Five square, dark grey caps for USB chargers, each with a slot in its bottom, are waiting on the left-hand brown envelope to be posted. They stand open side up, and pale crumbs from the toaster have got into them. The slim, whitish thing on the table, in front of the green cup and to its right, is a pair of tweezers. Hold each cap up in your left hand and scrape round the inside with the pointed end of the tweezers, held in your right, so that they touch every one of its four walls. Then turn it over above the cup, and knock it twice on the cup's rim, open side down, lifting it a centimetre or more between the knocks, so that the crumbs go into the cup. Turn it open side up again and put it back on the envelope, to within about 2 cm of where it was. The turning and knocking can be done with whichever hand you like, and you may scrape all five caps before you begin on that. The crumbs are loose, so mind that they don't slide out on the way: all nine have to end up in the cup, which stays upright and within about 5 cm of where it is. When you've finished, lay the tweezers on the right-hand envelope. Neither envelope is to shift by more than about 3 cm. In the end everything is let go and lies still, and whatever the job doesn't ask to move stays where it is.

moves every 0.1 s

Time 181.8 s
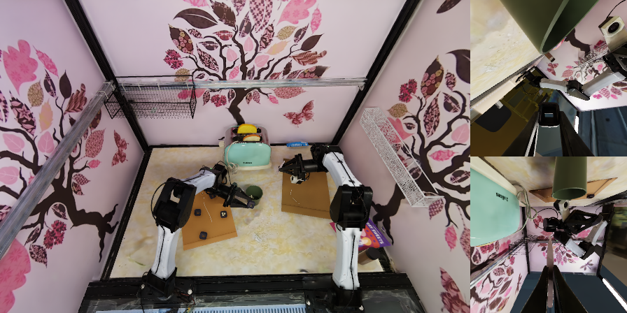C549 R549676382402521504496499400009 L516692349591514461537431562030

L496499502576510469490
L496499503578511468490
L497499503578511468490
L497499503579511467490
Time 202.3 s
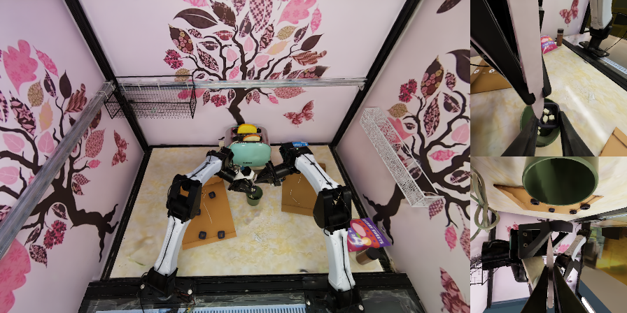C549 R522682370409538482523510403009 L521696369584542465462500408030

R491508503507497501492 L503496496498501498490
R494507501500499500492 L503496498
R498506498494501500492 L504497499
R499505496489502499492 L504497499
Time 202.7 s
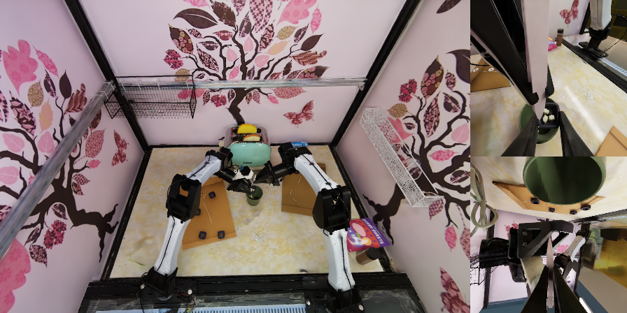C549 R521682370409538481525512404009 L520696368584542465462498407030

R499506497490502499492 L504497499
R499506497492501500492 L504497499
R498505498494501500492
R498505499495501500492
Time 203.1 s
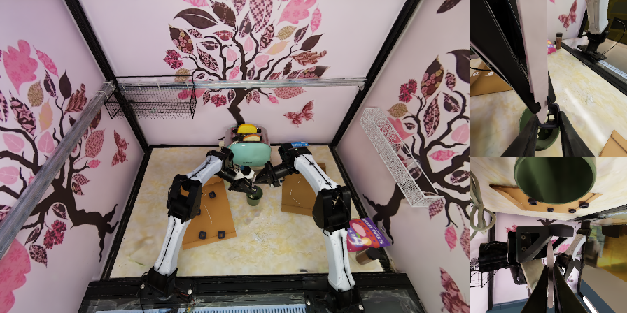C549 R521682369409538481524507403009 L521695368585539464461499408030

R498505499496501501492 L499502502
R498505499497500501492 L498502502
R499505499 L499502502
R499503500 L499502502
